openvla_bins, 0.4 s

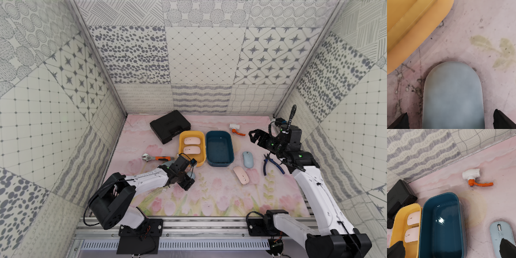R 315 38 760, -23 -28 93, 87 37 32, 93. L -41 275 879, 30 33 89, 70 56 -45, 83. Camera 883, 1 -63 -78

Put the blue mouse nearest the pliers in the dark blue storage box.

128 128 128 128 128 128 255 129 129 131 128 127 127 212
